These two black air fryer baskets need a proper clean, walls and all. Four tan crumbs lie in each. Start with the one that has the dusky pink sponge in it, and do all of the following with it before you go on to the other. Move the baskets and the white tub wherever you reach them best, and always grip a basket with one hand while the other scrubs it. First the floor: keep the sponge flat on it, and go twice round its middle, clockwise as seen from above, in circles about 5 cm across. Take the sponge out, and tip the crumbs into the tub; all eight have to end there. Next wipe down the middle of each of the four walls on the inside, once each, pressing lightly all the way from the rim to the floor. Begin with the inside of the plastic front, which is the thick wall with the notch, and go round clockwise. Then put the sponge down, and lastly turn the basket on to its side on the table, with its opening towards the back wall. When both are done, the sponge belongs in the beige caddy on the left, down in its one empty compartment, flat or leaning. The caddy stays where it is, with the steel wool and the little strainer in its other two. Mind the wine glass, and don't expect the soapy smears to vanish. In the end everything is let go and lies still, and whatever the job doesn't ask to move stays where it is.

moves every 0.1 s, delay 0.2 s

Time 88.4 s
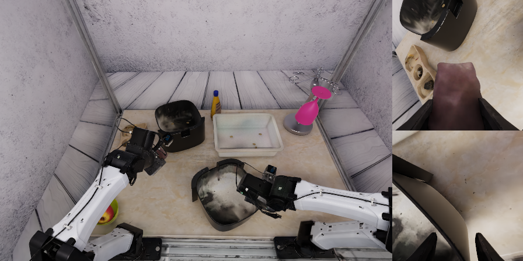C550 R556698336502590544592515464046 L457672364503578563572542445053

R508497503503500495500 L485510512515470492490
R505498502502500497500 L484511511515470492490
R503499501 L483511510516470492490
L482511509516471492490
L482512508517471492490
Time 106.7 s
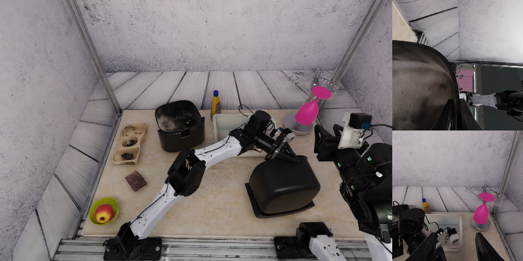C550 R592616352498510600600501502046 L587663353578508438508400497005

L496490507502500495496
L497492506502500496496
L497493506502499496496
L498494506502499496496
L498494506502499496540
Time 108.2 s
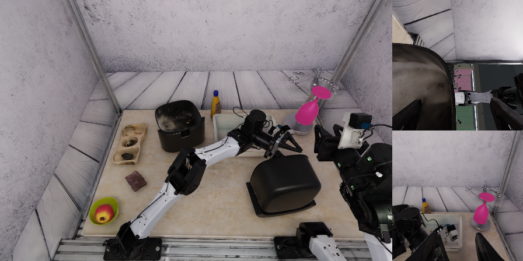C550 R592616352498510600600501502046 L586661355578504438503400497085

hold
hold
hold
hold
hold
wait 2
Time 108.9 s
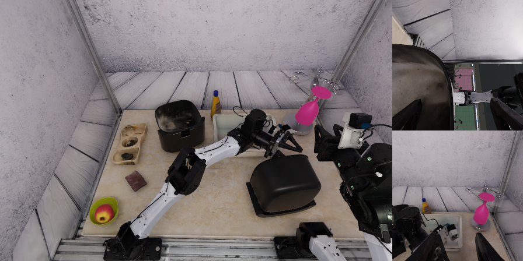C550 R592616352498510600600501502046 L586661355578504438503400497085

hold
L495499508500498499500
L489498515501495499500
L482498524501493499500
L475498531500491500500
L470488535501488500500
L468479535502486500500
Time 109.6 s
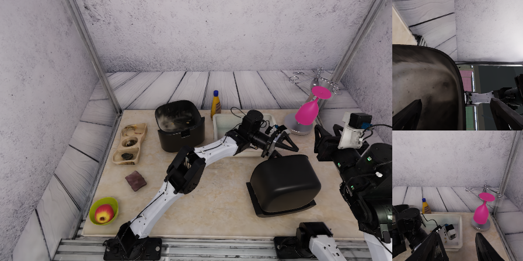C550 R592616352498510600600501502046 L583667361581505441506400500085

L467475531503484504490
L466476527502482509490
L465482523501482514494
L464489520499481517500
L462495519498482520500
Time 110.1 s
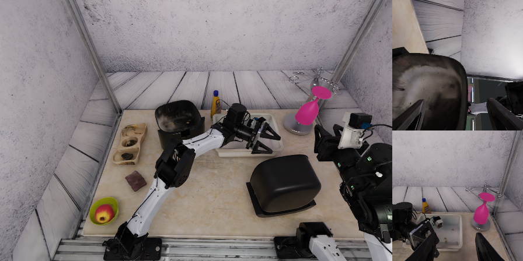C550 R592616352498510600600501502046 L573666374590511457514401502076

L459500518497482521500
L457500517498482522500
L456496516499482522500
L455491515500482522500
L454487514502483521500
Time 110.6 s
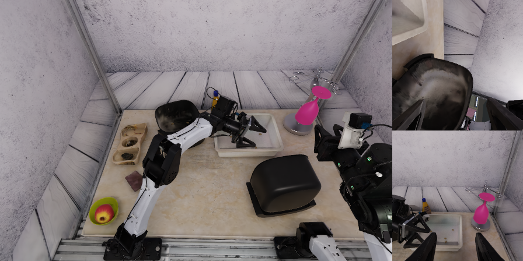C550 R592616352498510600600501502046 L558669384591536479539409512075

L453486513502483521500
L451487513502483522500
L450488512501483522500
L448489511501483522500
L446490510501483523500
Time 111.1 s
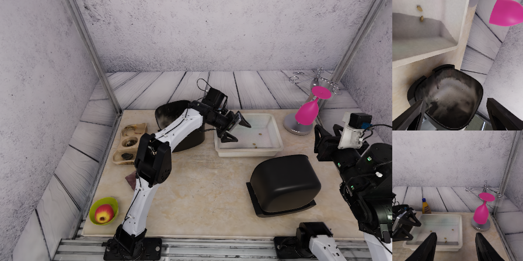C550 R592616352498510600600501502046 L543669392581559497558422522075

L446490509501483523500
L445489508501483523500
L444492507501483523500
L443496506500483523500
L442498507500482524500
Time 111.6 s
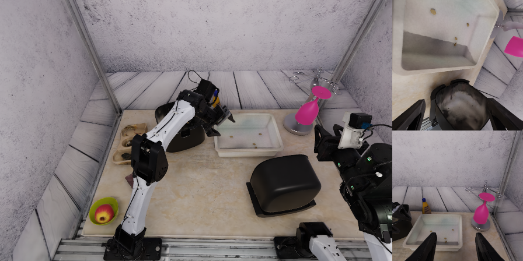C550 R592616352498510600600501502046 L526668399561578512572439533075

L442499507500481524500
L441502507499481524500
L456507502497485518500
L455511502496484518500
L452513503497483519500
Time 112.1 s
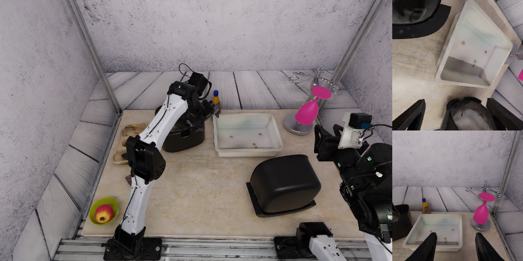C550 R592616352498510600600501502046 L510666403540588525577453543075

L461509503498486516500
L457507504499485517500
L453507505499483518500
L461507503499486515500
L456508503499484517500
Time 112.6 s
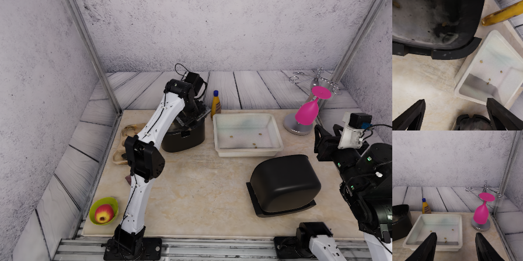C550 R592616352498510600600501502046 L498668405519594529578467554075

L452508503500483519500
L460507501499485516500
L455507501500484517500
L450508501500483519500
L458507499500485516500
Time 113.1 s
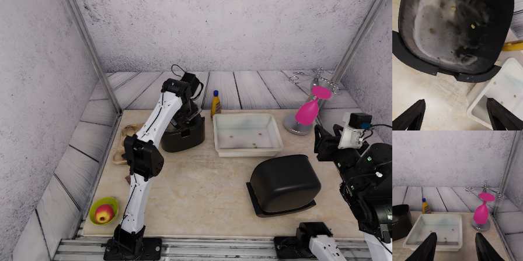C550 R592616352498510600600501502046 L485670408499595532574479564075

L455507498500485517500
L456507497500485517500
L457505497500485517500
L460502498501486515500
L464503496500488514500
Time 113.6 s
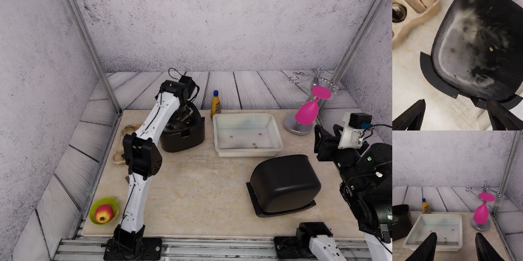C550 R592616352498510600600501502046 L473673410479592532567490574075

L469506495499490512500
L473508494498491511500
L476506494498492510500
L478504495499492509500
L478505495498492509500
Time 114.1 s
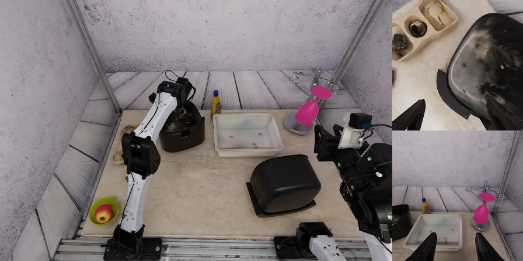C550 R592616352498510600600501502046 L464673411465589531560496580075

L478506494498492509500
L479506494498493508500
L482503493498494507500
L485502493498495506500
L487502492498495505500
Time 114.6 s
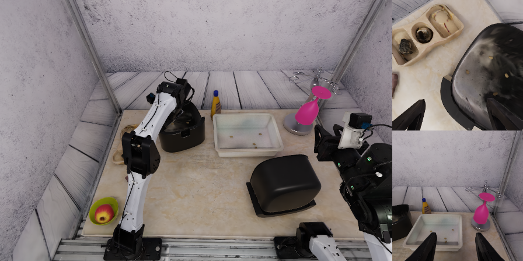C550 R592616352498510600600501502046 L460675412460587530557498582075

L488502493498496505500
L489502493498496505500
L488502493498496505500
L490502493498496504500
L493501494498498503500
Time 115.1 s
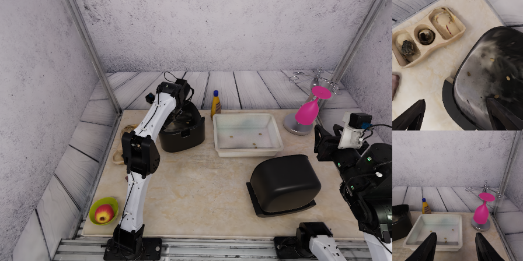C550 R592616352498510600600501502047 L459675412458586529556499583075

L496499496
L499499498
L500498499
L501497500
L501497500
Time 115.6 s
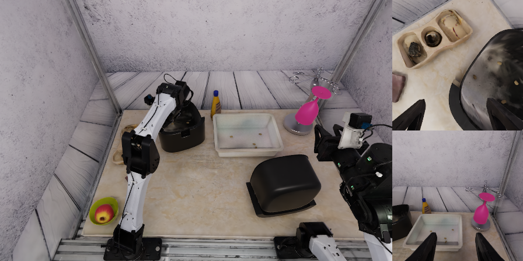C550 R592616352498510600600501502047 L457676411455585527554503584075

L501497500
L501497500
L501497500
L501497501
L501498501
L501497500
L502511506502500496500
L503525511503501493500
L503523510503501493500
L502523510503501493500
L503519510503501493500
L502520506502501493500
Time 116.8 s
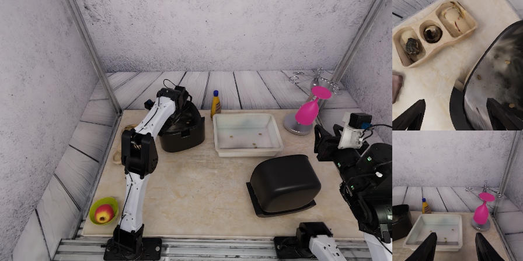C550 R592616352498510600600501502047 L456684411456586524553503585075

L502518505501501493500
L502514503501501494500
L503509504501502495500
L503507502501502496500
L502506501501502496500
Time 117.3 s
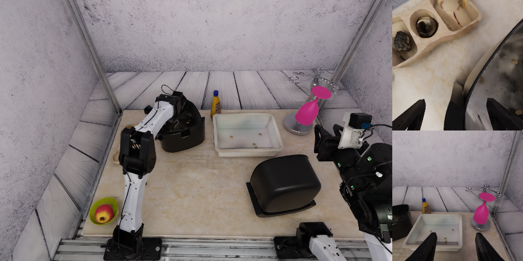C550 R592616352498510600600501502047 L455693411459588522553503585075

L501506500500501496500
L501505501500501496500
L501505501500501496500
L502505500500501497500
L503504500500501497500
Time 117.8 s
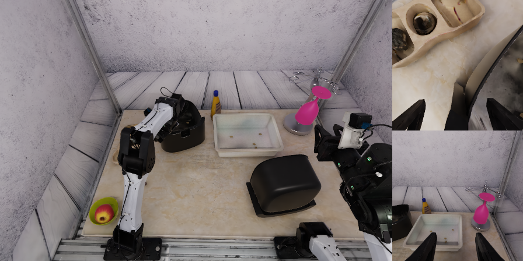C550 R592616352498510600600501502047 L454695411460589522553503585075

L503501501500501497500
L503500501500501497500
L503500501500501497500
L503500501501501497500
L502499501
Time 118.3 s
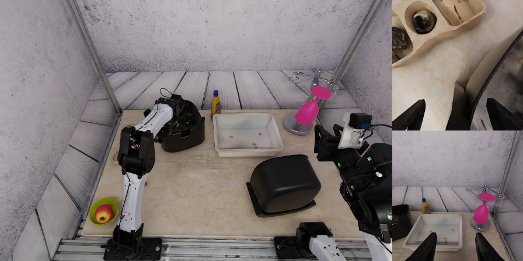C550 R592616352498510600600501502047 L454697411461589521553503585075

L502499501
L501498500
L501498500
L500498500
hold
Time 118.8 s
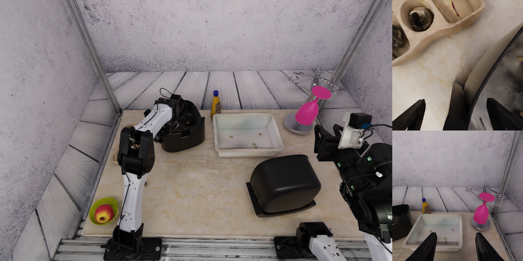C550 R592616352498510600600501502047 L455697411463590522553501585075

hold
hold
hold
L500501499499500501460
L500501499499500501460
L500501499499500500460
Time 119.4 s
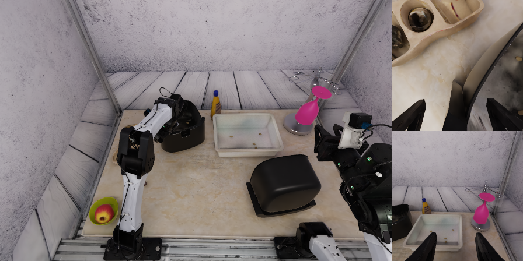C550 R592616352498510600600501502047 L455696411463590522553501585056

L500500500500500500464
L500500500500500501471
L500501500500500501471
L500501500500500500471
L497499498500508501490
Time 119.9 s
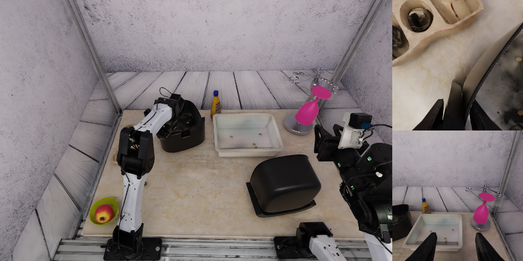C550 R592616352498510600600501502047 L455696411463590523553501585030

L495497496500515501490
L491496489499521502490
L488494484497525502490
L487493483498527503490
L487492484499528503490
L489492485501528502490
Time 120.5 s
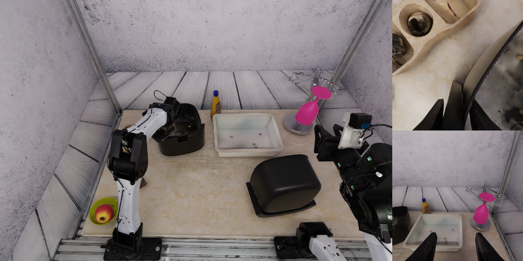C550 R592616352498510600600501502047 L451696405468591527569503572029

L490492486502529502490
L492492488502529501490
L494492489503529501490
L497492491504529501490
L499492491504529501490
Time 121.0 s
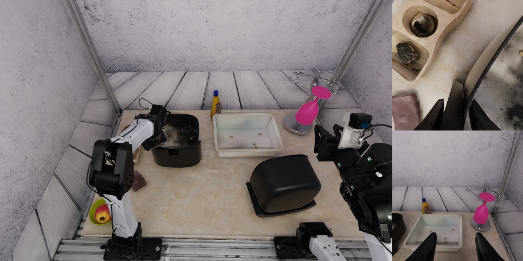C550 R592616352498510600600501502047 L446696395476592532586505551029

L502492492504530501490
L503492493505530500490
L506493494505529500490
L508493495505529500490
L513493498506529500490
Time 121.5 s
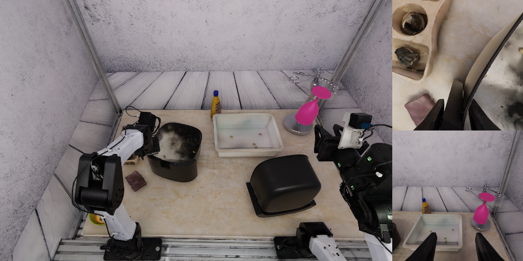C550 R592616352498510600600501502047 L443696386489593536598505519028

L515493498506529499490
L518493499506528499490
L521493500506528499490
L525493501506528499490
L529493501506528498490
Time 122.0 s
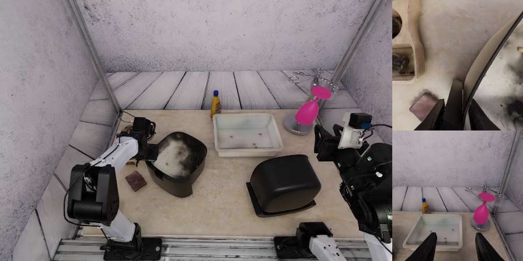C550 R592616352498510600600501502047 L446696380500593537599504491027

L534493502506528498490
L539493502506529498490
L544494503506529498490
L546494503505529497490
L546494505505527497490
